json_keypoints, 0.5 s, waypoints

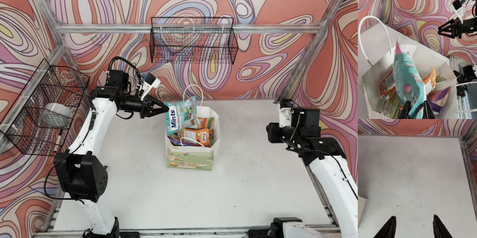R 327 -306 274, 76 -1 -65, -1 -100 1, 40. L 379 103 336, 9 -94 -32, -89 -23 41, 14. Camera -124 60 880, 64 -1 -77, -2 -100 0
{"right": {"points": [236.0, -304.5, 352.2, 327.1, -276.1, 273.5, 326.5, -335.7, 274.0]}, "left": {"points": [368.3, 215.9, 374.9, 364.4, 99.1, 343.0, 394.5, 106.8, 329.1]}}

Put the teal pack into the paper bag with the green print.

{"right": {"points": [236.6, -304.0, 352.4, 327.6, -274.9, 273.8, 327.2, -335.1, 274.1]}, "left": {"points": [365.9, 199.5, 396.4, 356.3, 90.3, 345.1, 387.3, 94.1, 340.8]}}
